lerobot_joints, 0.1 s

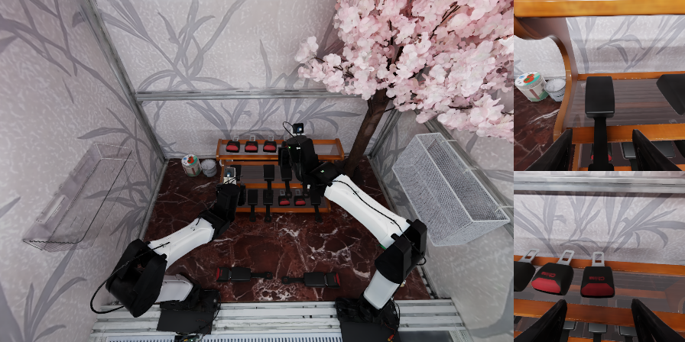R joints 40 102 100 -27 30 15, 447 -36 335, 90 11 -41, 13 -99 0, 72. L joints -29 76 39 13 -29 -12, 379 182 197, 93 3 -36, 2 -100 -1, 61. Camera -125 51 905, 63 5 -77, 6 -100 -1
{"right_j1.pos": 40.1, "right_j2.pos": 102.0, "right_j3.pos": 99.9, "right_j4.pos": -26.8, "right_j5.pos": 29.6, "right_j6.pos": 14.8, "right_grip.pos": 77, "left_j1.pos": -29.0, "left_j2.pos": 75.5, "left_j3.pos": 39.2, "left_j4.pos": 12.6, "left_j5.pos": -29.0, "left_j6.pos": -11.6, "left_grip.pos": 66}

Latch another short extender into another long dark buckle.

{"right_j1.pos": 39.6, "right_j2.pos": 102.9, "right_j3.pos": 99.1, "right_j4.pos": -23.4, "right_j5.pos": 29.4, "right_j6.pos": 14.1, "right_grip.pos": 77, "left_j1.pos": -28.0, "left_j2.pos": 77.6, "left_j3.pos": 39.6, "left_j4.pos": 16.0, "left_j5.pos": -27.5, "left_j6.pos": -11.0, "left_grip.pos": 66}
